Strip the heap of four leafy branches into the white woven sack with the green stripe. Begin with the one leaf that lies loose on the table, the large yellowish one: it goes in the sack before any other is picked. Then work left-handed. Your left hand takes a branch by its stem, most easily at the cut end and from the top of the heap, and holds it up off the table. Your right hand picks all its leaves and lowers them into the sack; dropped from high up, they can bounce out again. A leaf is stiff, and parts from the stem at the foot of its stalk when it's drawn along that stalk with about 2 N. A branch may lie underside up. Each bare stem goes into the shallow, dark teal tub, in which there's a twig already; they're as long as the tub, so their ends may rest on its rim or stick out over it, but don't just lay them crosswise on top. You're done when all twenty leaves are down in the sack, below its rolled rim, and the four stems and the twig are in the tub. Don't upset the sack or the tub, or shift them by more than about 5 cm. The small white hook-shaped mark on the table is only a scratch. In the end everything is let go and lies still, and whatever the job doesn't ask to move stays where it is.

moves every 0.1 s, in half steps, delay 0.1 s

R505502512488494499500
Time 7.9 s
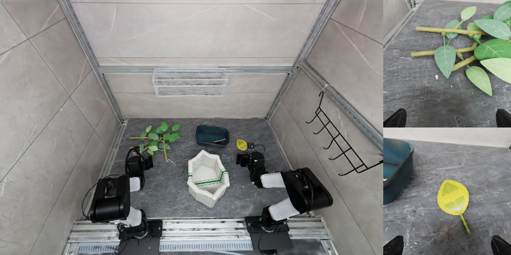C550 R584712380503546589600492501093 L423714372480551583598503521094

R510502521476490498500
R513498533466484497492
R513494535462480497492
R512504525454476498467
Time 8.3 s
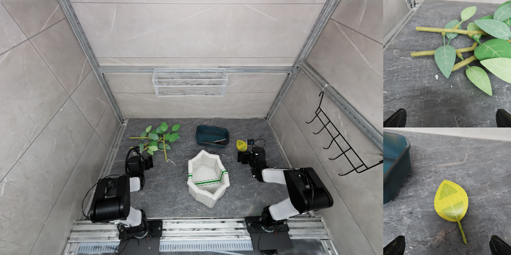C550 R586711386499556583600492506086 L423714372480551583598503521094

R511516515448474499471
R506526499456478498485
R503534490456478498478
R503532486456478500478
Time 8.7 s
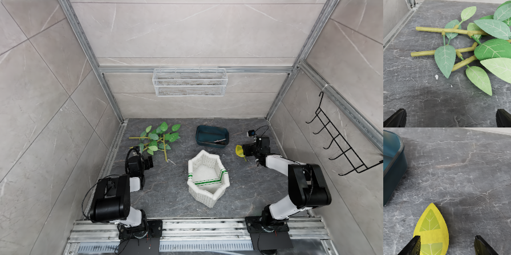C550 R589711390493570571598493516048 L423714372480551583598503521094

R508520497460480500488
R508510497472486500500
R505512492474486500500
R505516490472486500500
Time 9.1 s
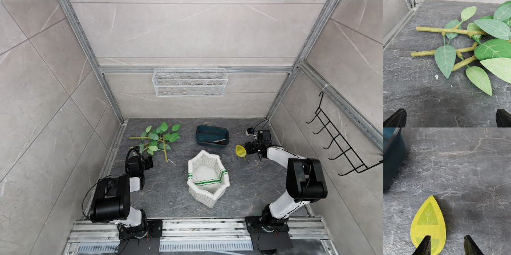C550 R590711391489578561597496523036 L423714372480551583598503521094

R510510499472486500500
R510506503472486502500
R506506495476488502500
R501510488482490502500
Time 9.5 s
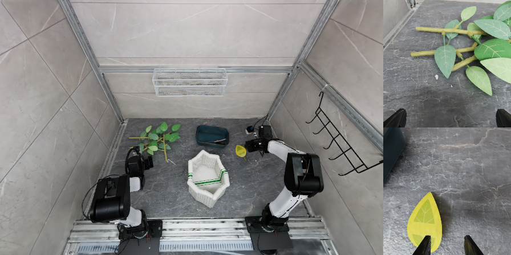C550 R592712394486585551596498528036 L423714372480551583598503521094

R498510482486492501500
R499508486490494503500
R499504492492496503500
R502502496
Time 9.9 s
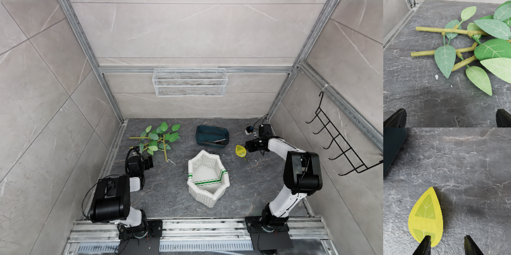C550 R592713392485587547595500531036 L423714372480551583598503521094

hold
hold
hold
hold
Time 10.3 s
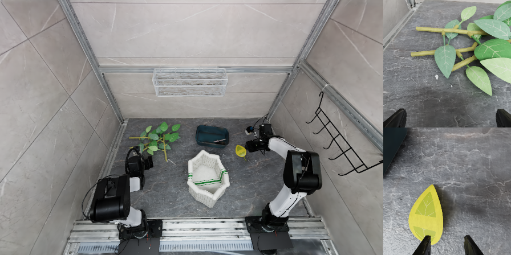C550 R592713391484588545595501532036 L423714372480551583598503521094

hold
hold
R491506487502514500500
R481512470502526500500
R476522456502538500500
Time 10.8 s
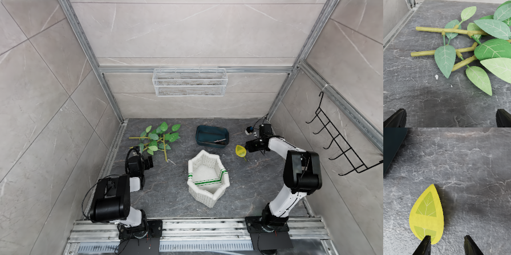C550 R592715389485589544596502528036 L423714372480551583598503521094

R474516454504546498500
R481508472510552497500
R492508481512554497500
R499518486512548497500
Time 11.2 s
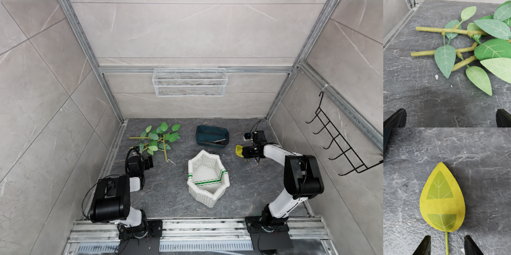C550 R586720382492590543599503513036 L423714372480551583598503521094

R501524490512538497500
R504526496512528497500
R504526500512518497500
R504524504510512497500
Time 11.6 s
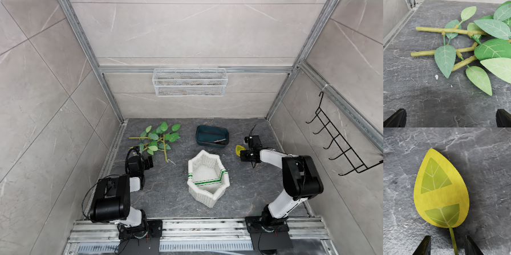C550 R585724379499590545600502498036 L423714372480551583598503521094

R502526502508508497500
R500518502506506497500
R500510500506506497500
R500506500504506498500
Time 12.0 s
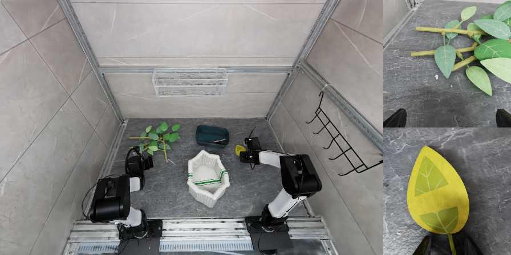C550 R586727380500588547600502496036 L423714372480551583598503521094

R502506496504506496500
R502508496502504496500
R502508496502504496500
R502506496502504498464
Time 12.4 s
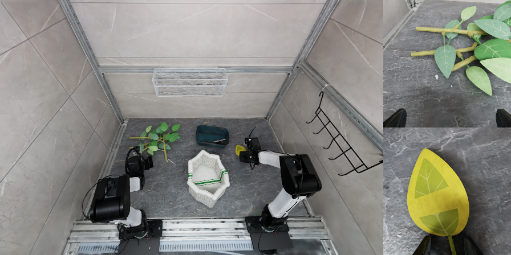C550 R586727380501588547600502495036 L423714372480551583598503521094

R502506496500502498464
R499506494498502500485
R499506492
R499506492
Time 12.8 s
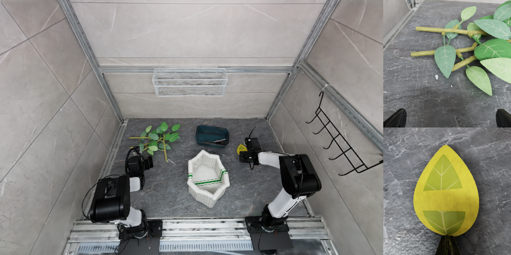C550 R586727381502587549600501494003 L423714372480551583598503521094

R499506492
R499488492
R501470492
R501428492
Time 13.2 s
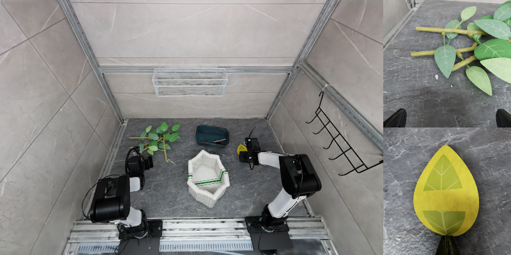C550 R586727380502587549600501493003 L423714372480551583598503521094

R500386496
R499392508
R499420512508498499498
R500466498
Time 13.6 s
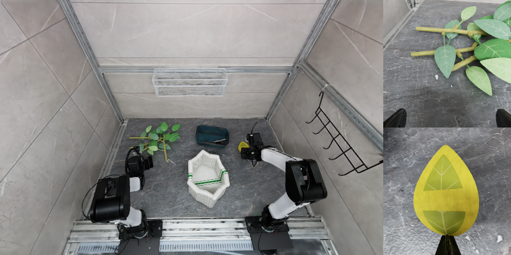C550 R586715380502588548600501493003 L423714372480551583598503521094

R500482496
R500478502
R501476506
R501476510
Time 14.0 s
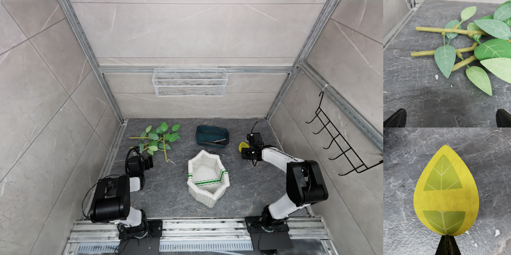C550 R586716378502589545600500494003 L423714372480551583598503521094

R501476512506500499498
R499478512506500499498
R501486510
R500494504
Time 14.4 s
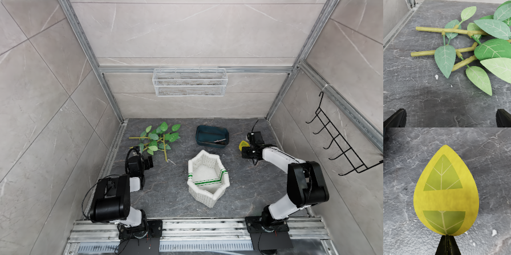C550 R586713380503588547600500493003 L423714372480552583598503521094

hold
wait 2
R489474493500496502498
R478446484498494504498
R474432480498492504498
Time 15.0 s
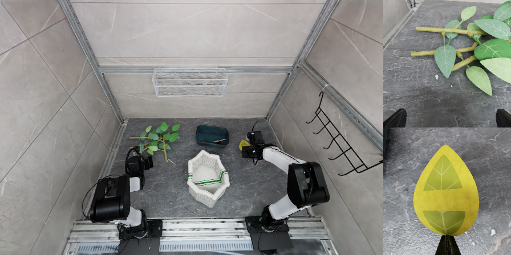C550 R585712379503588547600500494003 L423714372480552583598503521094

R463432469496492504498
R458448454492492505498
R451458440488492505498
R468476453488496505498
